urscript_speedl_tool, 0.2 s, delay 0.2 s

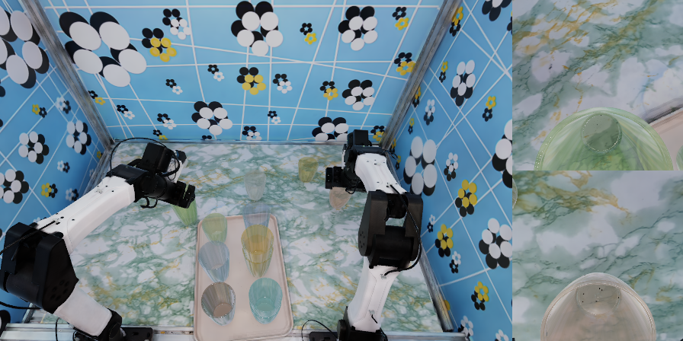R 279 782 576, 3 94 33, 99 0 -11, 89. L -244 733 517, 17 87 46, 94 0 -34, 93. Camera 889, -1 77 64, 100 1 0

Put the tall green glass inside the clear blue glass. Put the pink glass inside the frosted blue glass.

speedl(in_tool([-0.002, -0.001, 0.003, 0.00, -0.01, 0.00]), a=5) # right
rq_move(28) # right
speedl(in_tool([-0.002, 0.001, 0.003, 0.00, 0.00, 0.00]), a=5) # left
rq_move(0) # left
